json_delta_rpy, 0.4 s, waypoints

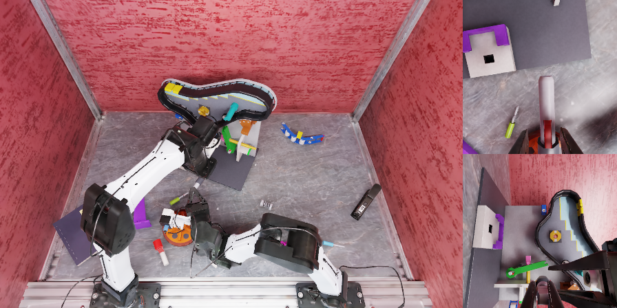R 280 114 150, 97 25 0, 0 1 100, 9. L 348 85 174, 26 -14 -96, -50 -87 0, 30. Camera -132 21 962, 57 -3 -82, -1 -100 3

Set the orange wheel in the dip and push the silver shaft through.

{"right": {"rotation": {"roll": 0.1, "pitch": 0.0, "yaw": -0.1}, "grip": 0.00}, "left": {"position": {"x": -13.5, "y": 25.5, "z": 44.7}, "rotation": {"roll": -1.5, "pitch": 5.3, "yaw": 7.8}, "grip": 0.51}}
